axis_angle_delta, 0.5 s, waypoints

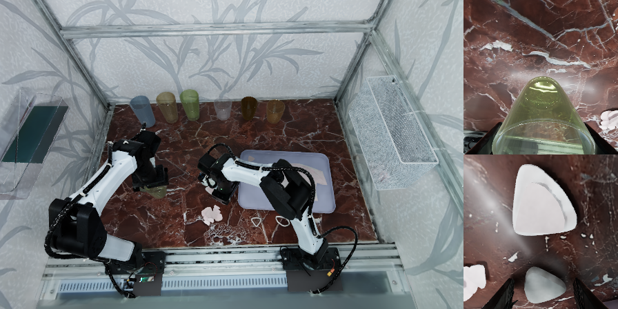R 242 -14 14, -1 -1 -100, 87 -49 -1, 58. L 241 241 122, -1 0 -100, 21 -98 0, 72. Camera -132 -36 963, 51 0 -86, -2 -100 -1

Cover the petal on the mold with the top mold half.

right position: 0.0 0.0 0.0; gripper: 2.4
left position: 0.0 0.0 0.0; rotation: -0.06 0.13 -0.99 0.1; gripper: 5.2
